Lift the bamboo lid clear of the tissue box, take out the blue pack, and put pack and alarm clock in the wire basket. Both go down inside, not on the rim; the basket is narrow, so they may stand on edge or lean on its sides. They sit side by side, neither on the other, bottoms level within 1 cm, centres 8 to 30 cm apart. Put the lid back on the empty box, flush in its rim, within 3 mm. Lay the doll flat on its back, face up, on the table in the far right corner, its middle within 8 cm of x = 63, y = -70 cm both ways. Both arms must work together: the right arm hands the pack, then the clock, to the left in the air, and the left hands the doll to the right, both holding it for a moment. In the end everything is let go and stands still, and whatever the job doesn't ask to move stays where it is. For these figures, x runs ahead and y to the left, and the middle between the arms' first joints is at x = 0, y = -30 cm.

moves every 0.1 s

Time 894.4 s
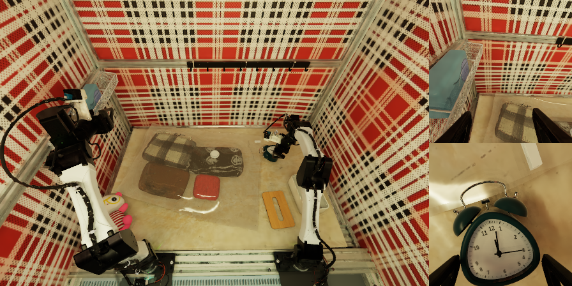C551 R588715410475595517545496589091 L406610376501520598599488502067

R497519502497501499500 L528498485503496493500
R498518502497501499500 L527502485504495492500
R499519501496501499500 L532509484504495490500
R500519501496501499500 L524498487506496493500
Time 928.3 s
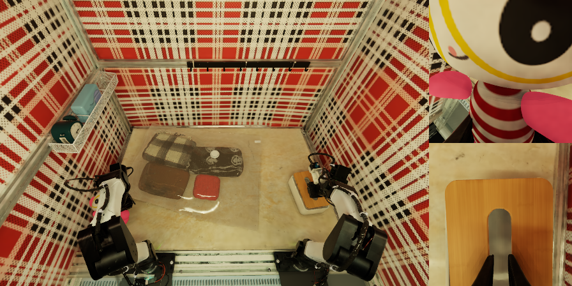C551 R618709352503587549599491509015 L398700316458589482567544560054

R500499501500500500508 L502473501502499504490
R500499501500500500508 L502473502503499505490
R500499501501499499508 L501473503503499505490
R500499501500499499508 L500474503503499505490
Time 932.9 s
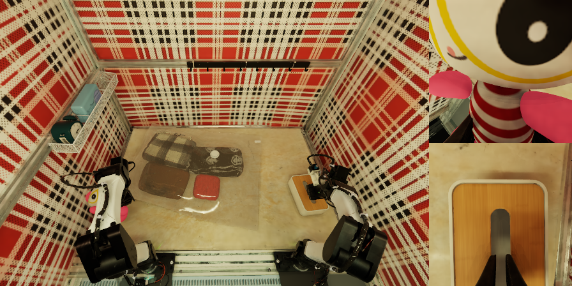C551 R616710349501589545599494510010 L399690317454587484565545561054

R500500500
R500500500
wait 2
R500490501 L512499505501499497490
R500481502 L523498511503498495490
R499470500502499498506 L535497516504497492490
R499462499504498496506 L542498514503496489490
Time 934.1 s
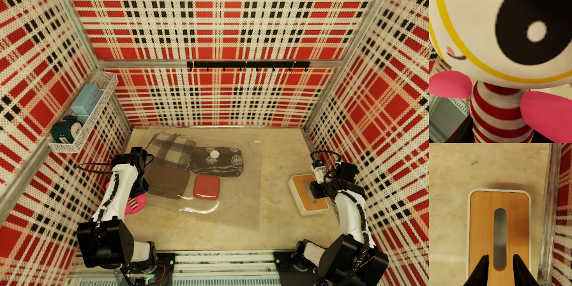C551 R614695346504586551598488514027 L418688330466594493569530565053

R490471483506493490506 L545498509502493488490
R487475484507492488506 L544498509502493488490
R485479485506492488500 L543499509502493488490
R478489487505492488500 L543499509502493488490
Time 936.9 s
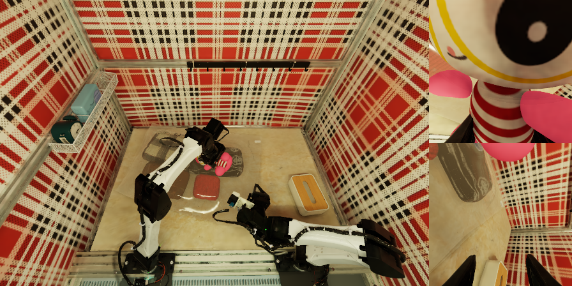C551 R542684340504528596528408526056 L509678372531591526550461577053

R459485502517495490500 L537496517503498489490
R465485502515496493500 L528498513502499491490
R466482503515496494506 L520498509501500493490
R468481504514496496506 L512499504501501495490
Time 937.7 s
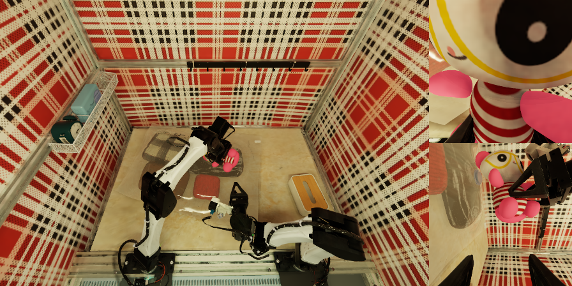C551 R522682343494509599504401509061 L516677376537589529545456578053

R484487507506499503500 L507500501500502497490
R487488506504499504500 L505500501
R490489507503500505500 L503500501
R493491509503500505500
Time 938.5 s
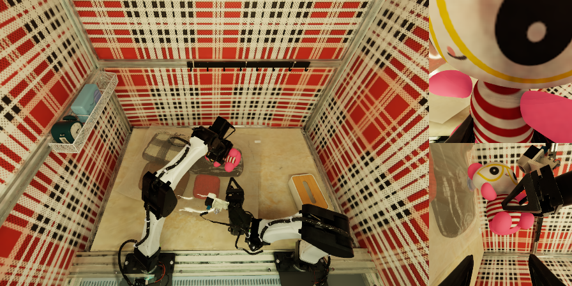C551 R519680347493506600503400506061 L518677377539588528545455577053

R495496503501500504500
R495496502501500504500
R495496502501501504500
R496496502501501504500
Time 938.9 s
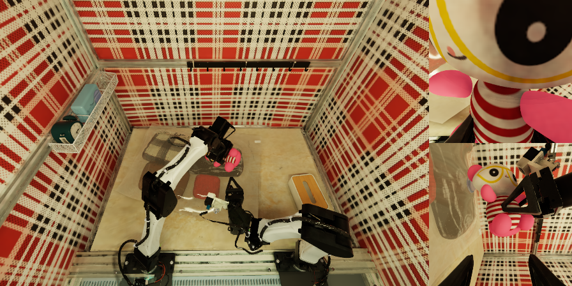C551 R518680348492506600503400506061 L518677377539588528545455577053

R497497501501501504500
R499498500501501503500
hold
hold
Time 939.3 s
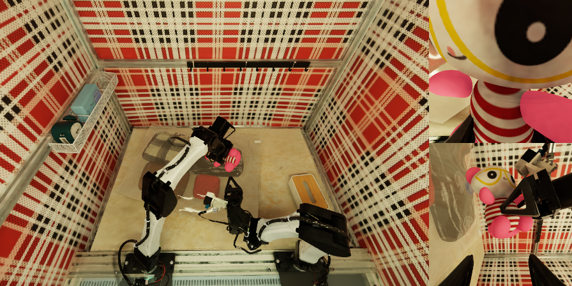C551 R517679348492505600505400505061 L518677377539588528545455577053

hold
hold
hold
hold
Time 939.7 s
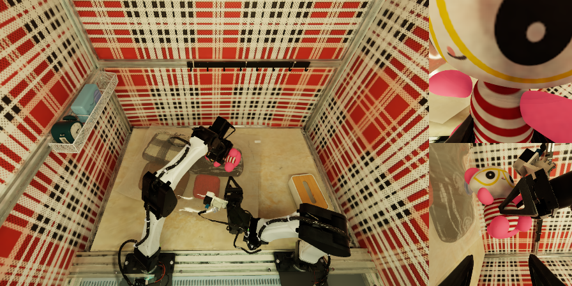C551 R517679348492504600506400505061 L518677377539588528545455577053

R501501508499501500500
R500501515498501501500
R498502525497502502500
R497505531496501501500
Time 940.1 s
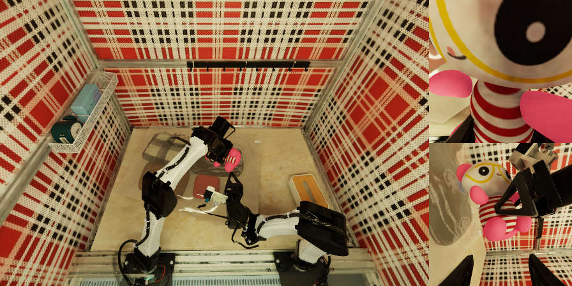C551 R518677353497504600511401505061 L518677377539588528545455577053

R494509534495500500500
R494511535495499500500
R493511529495498500500
R493510524495497499500
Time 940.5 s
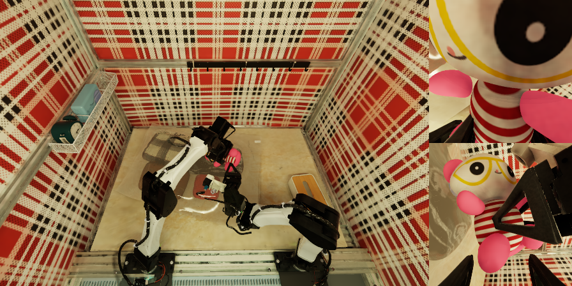C551 R518678365500507600514401507061 L518677377539588528545455577053

R493508513496497499500
R494507506497497498500
R496508501497497497492
R497507500497497497492
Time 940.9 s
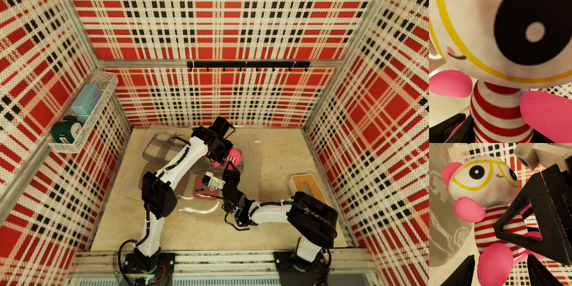C551 R517679367499508600515402508056 L518677377539588528545455577053

R498506500498497497484
R498505500498498498484
R499504500499498498484
R500503500499499499484
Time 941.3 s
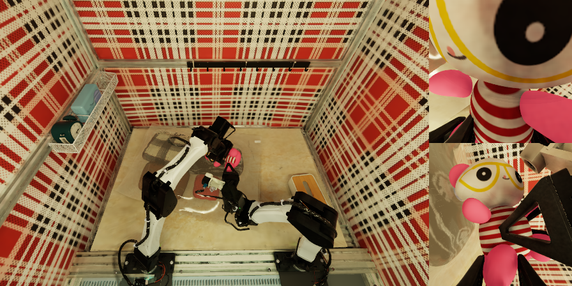C551 R516680367498510599513401510034 L518677377539588528545455577053

R500501500500499499484
R500501500500500500484
R500501500500500500484
R500501500500500500492
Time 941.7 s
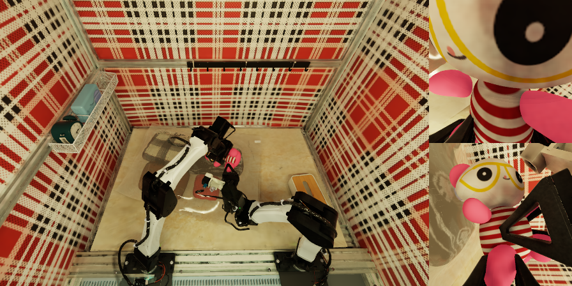C551 R516680367498510599513401510027 L518677377539588528545455577053

R500501500500500500492
R500501500500500500492
R500501500
R500501499
hold
L500501499500500500528
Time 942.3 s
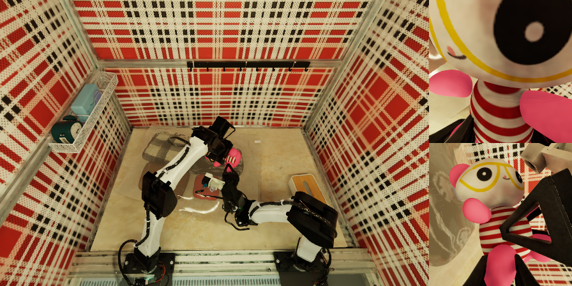C551 R516680367498510599513401510027 L518677376539588528545455577057

L500501499500500500528
L500500501501500500519
R499499498
R499497498
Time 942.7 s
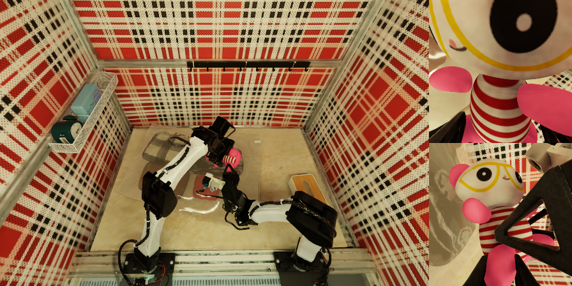C551 R517681367497511599512401511027 L518677377540587529545454577079

R500497499 L499501499
R500500500500500500490 L500500500
R500500500
hold
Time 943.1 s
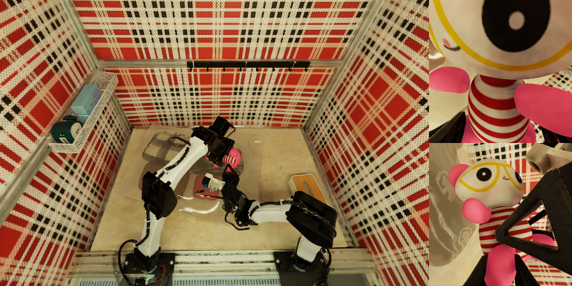C551 R516681367497511599512401511027 L518677377540587529545454577079

hold
R501498500 L499500500
R501496500501501501490 L498501499
R501496500 L494490495
R501496500 L488479492
R501496500 L481467488
R501496500 L476459485501500499500
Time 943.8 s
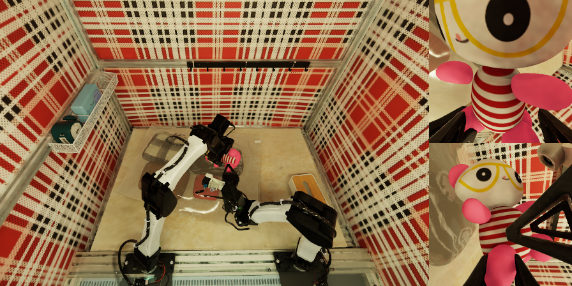C551 R516681367497511599512401511027 L517673375539588528546455577079

R501496500 L474461484
R501496500 L466461483503499498500
R501496500 L462462484504500497500
R501496500 L460466482504500497500
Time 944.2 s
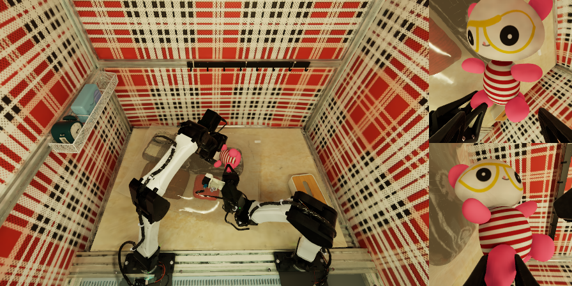C551 R517681367497511599512401511027 L507662372539586532544452575079

R509495504500501503490 L458472484505501497500
R517494508499502506490 L458480484505501497500
R524494511498503508490 L458484485505502497500
R520494509498502508490 L472485491505502497500
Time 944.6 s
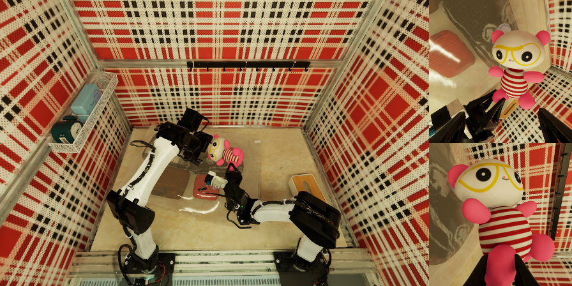C551 R521680369500511599517402511027 L493656367539585536543449574079

R525495511496502510490 L479485494506502496500
R530497513495503511490 L482488494506503496500
R537498517494503513490 L478490493505502496500
R541497518493504514490 L484489495505502496500
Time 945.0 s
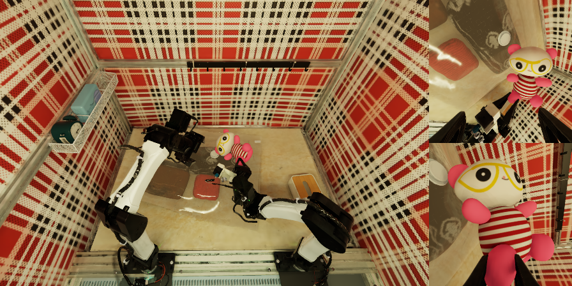C551 R531677374505513599528405511027 L486654366540583539543445572079

R540499517493503515490 L493489497504502496500
R538501516492503515490 L500493498503502497500
R526504511493501511490 L501496499502501497500
R526505511492501512490 L500497500502501498500
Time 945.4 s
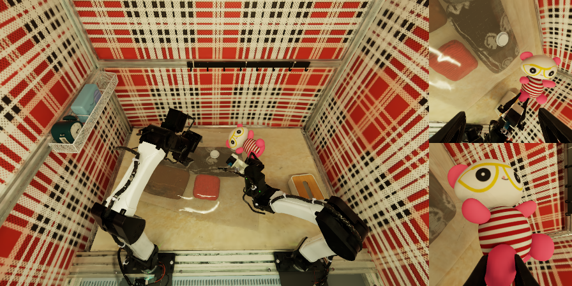C551 R544675379510518598541410513027 L485652365542582540543444571079

R528503513493501513490 L500497499
R535498516493502516490 L500496499
R527494513495502513490 L499496499
R524492513496501514490 L499497500
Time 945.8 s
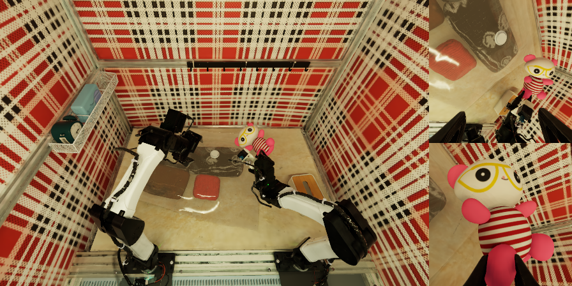C551 R556677384513525596551416516027 L485651365543580541543442569079

R524490515496501515490
R531488518495502517490
R526488514497502515490
R524488514497501515490
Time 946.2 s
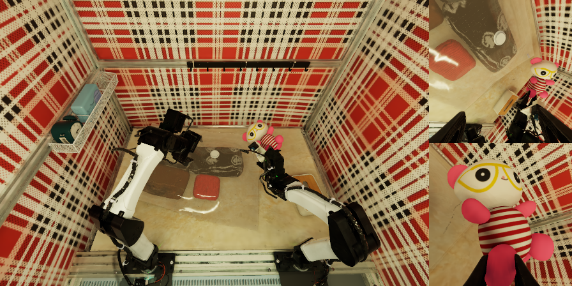C551 R567675389515531594562423515027 L485651365544580541542442569079

R525492515496501516490
R531491519495501517490
R524491515497502514490
R521497516496501514490
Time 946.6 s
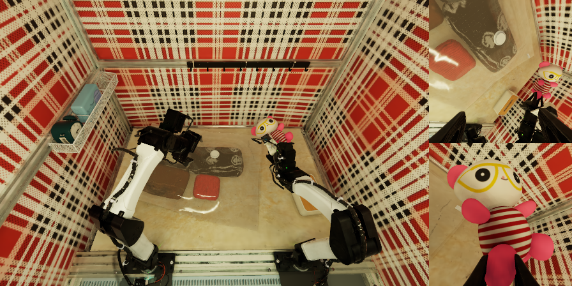C551 R578672393516534593572432513027 L485651365544580541542442569079

R521505518494500514490
R528507523493501516490
R524506518495502513490
R521506518495501514490
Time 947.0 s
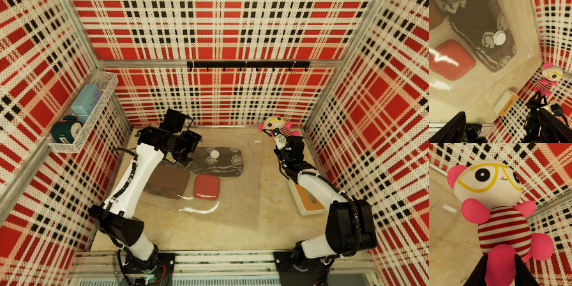C551 R588674399517540590580441512027 L485651365544580541542442569079

R520507520495500515490
R525507526495501516490
R523506520496502513490
R522507519496501513490
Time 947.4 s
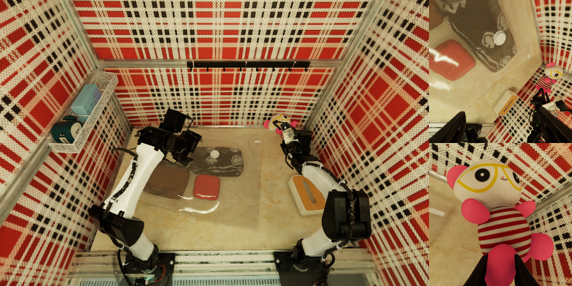C551 R597676406516545588586451510027 L485651365544580541542442569079

R521509520496501514490
R523509524496501515490
R520507517496501512490
R514509513497500511490
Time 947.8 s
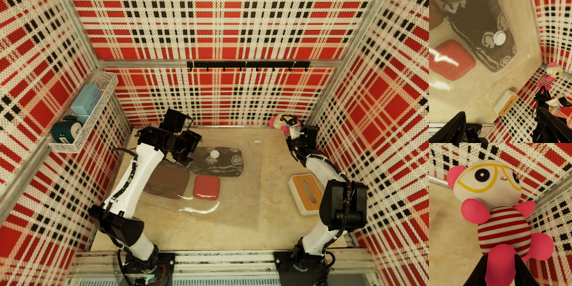C551 R605679412515549586591460508027 L485651365544580541542442569079

R509509512497499510490
R509510513498499509490
R510510512498500508490
R509508509498500507490
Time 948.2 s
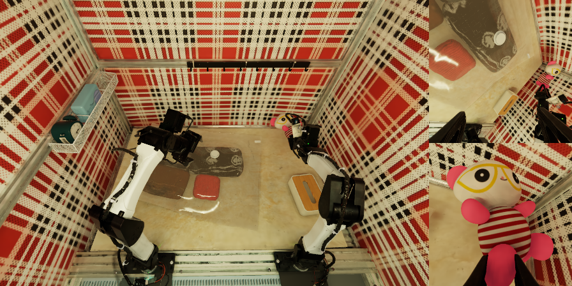C551 R608682415513552585593465507027 L485651365544580541542442569079

R505503508499499506490
R503503506499499505490
R502504505499499505490
R502507505499499504490
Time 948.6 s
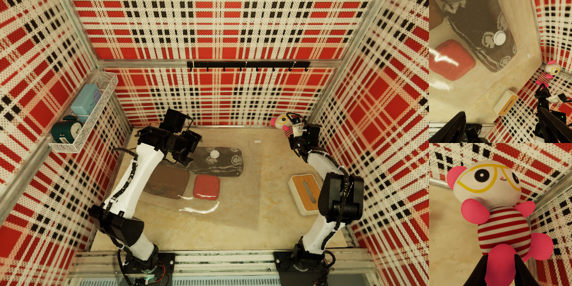C551 R609684416512553584594467507027 L485651365544580541542442569079

R503509506499499504490
R503507506500499504490
R503503505501499503490
R502499505502499503490
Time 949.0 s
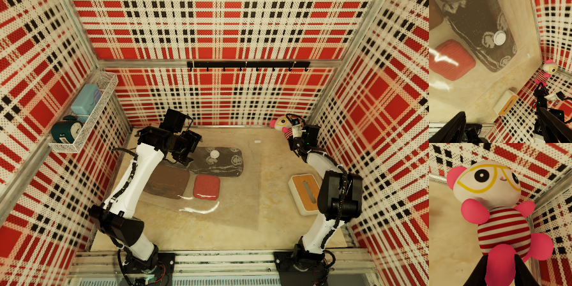C551 R609687416512555583594468508027 L485651365544580541542442569079

R502497505502498503490
R502497505502499503490
R502498504502499503490
R501498504502499503490
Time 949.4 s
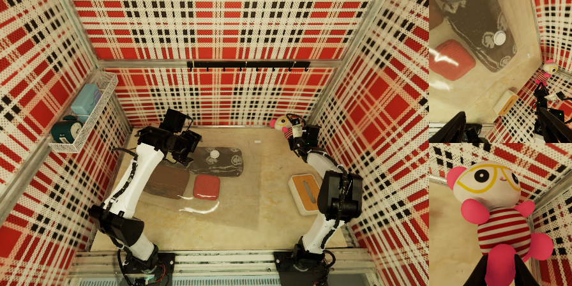C551 R609687417511554583595469508027 L485651365544580541542442569079

R501498504
R500498503
R500497503
R500496502
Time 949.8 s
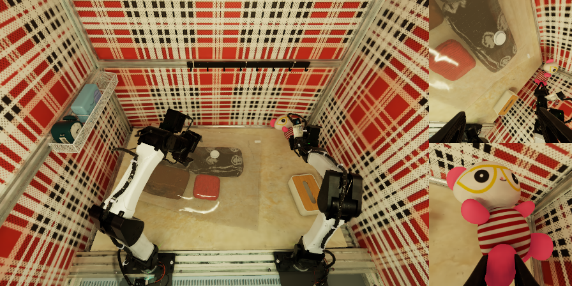C551 R609687417509554584595470508027 L485651365544580541542442569079

R500497501
hold
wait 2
R501509502498501501490
R502517505496503502490
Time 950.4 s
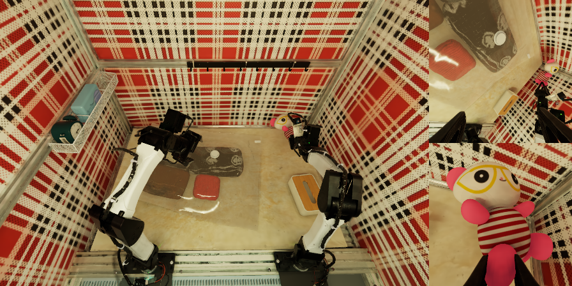C551 R609687418509553584595471508027 L485651365544580541542442569079

R503529507495504503490
R503539506495504504490
R503543502496503503490
R502542500498503501490
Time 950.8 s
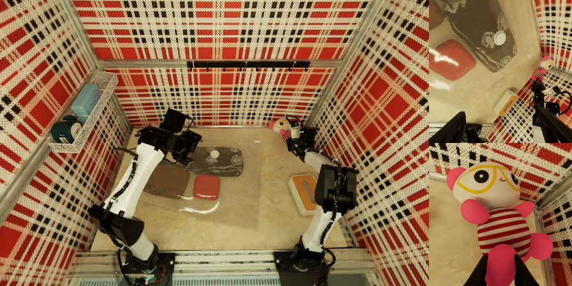C551 R610697421509557582597475507026 L485651365544580541542442569079

R502539498
R502536497
R501528497
R501521496
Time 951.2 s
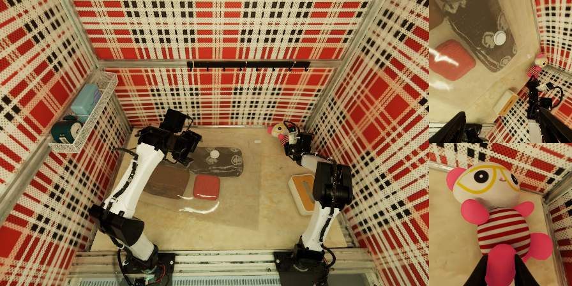C551 R610707421509557581597476507026 L485651365544580541542442569079

R501514496
R501510496
R500510495
R500511494497501499490
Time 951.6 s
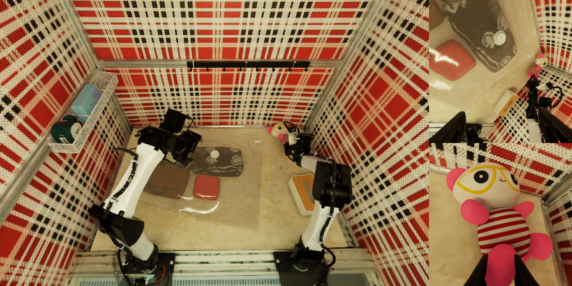C551 R610706422509555583597475506026 L485651365544580541542442569079

R500512493497501500530
R500513493496501500530
R500513493496501500520
R499514492495501500500
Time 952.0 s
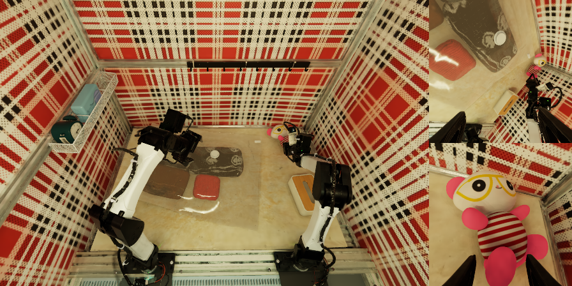C551 R610707421510555583597475505055 L485651365544580541542442569079

R499512493496500500500
R499509495496500500500
R500506497
R499505498
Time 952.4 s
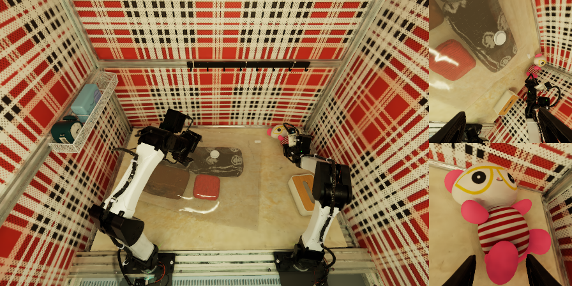C551 R610709420510557582597475505055 L485651365544580541542442569079

R499497493
R498488488
R497476480
R496461475
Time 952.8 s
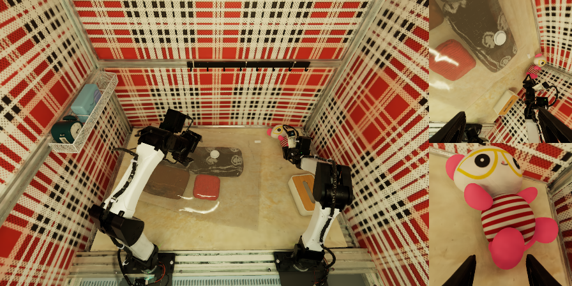C551 R610711415510561578597476507055 L485651365544580541542442569079

R493444472503500499500
R492438471504500499500
R488441465500501499500
R485447460497501499500
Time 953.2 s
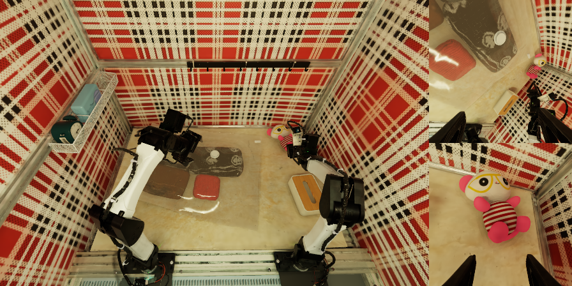C551 R608693407511558580597475505055 L485651365544580541542442569079

R480451456494501500500
R478453453492501500500
R482460458492502500500
R486463465493502500500
